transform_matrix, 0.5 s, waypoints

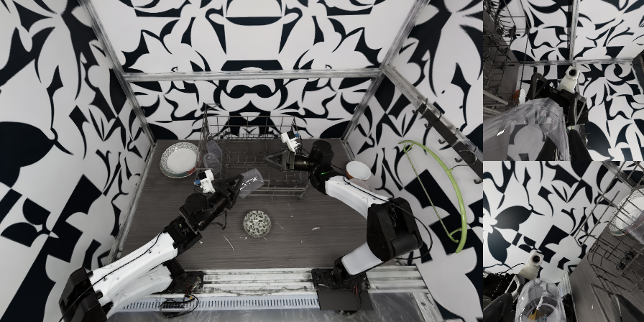R 345 -42 303, 15 99 -1, 53 -9 -84, 85. L 251 63 317, 76 -65 4, -4 1 100, 8. Camera -129 63 888, 63 -1 -78, -2 -100 0
right matrix: 0.832 0.534 0.152 0.345 -0.121 -0.094 0.988 -0.042 0.542 -0.840 -0.013 0.303; gripper: 0.085
left matrix: 0.654 -0.041 0.756 0.251 0.756 0.007 -0.654 0.063 0.021 0.999 0.035 0.317; gripper: 0.008

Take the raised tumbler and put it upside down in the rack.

right matrix: 0.885 0.455 0.097 0.286 -0.140 0.063 0.988 -0.058 0.443 -0.888 0.119 0.303; gripper: 0.086
left matrix: 0.658 -0.075 0.749 0.247 0.753 0.068 -0.655 0.066 -0.002 0.995 0.101 0.334; gripper: 0.000
